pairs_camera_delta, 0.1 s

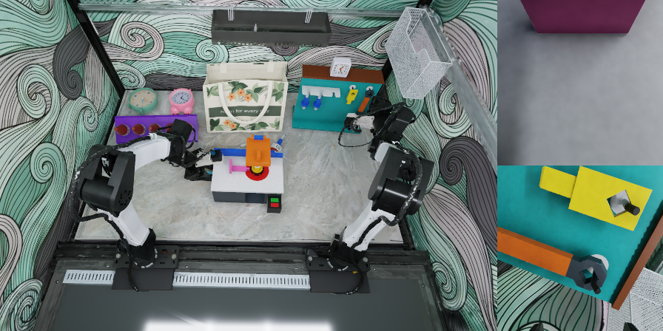R 447 -214 965, 8 -75 66, -29 -65 -70, 50. L -137 27 978, 61 41 68, -3 86 -50, 44. Camera 931, 1 -51 -86

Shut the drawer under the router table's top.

R: position x=-19 y=+19 z=+4 rotation rx=-4.6 ry=-10.9 rz=+7.1 grip=+1 | L: position x=-13 y=-3 z=-26 rotation rx=-1.0 ry=+2.1 rz=+0.9 grip=+1
